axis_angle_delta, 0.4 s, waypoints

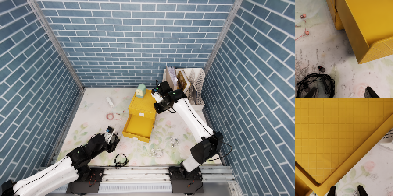R 330 -143 247, 35 20 -91, 51 -86 1, 26. L 189 144 108, 66 -44 -61, -54 -84 3, 57. Camera -117 -51 891, 64 -2 -77, -1 -100 2

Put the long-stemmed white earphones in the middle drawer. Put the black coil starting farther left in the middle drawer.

right position: -7.8 -1.6 -0.3; rotation: -0.09 0.03 1.00 13.7; gripper: 2.7
left position: 2.1 4.1 -1.9; rotation: 0.37 0.34 -0.86 19.5; gripper: 5.8
